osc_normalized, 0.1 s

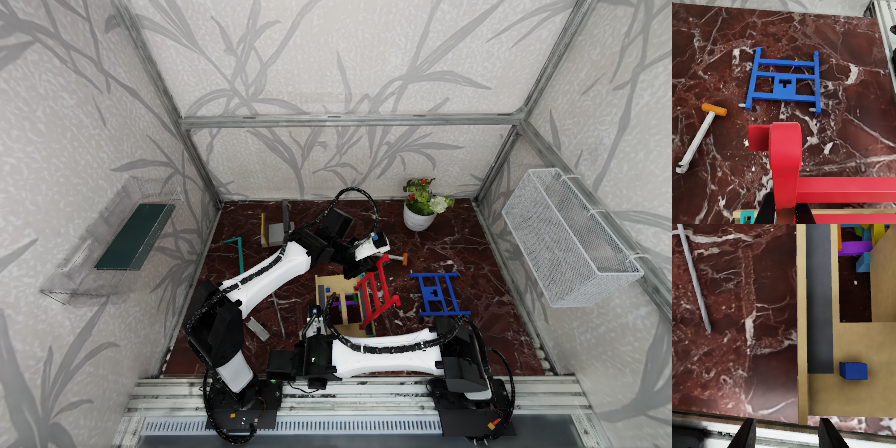R 92 109 116, 47 10 -88, 9 -99 -6, 36. L 281 -50 214, 5 -77 -64, -100 -9 2, 10. Camera -119 46 888, 64 1 -77, 0 -100 -1

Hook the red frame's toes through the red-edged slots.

[0.000, 0.000, 0.000, 0.005, 0.003, -0.002, 0.22, 0.004, 0.000, 0.009, -0.003, -0.004, 0.003, 0.99]
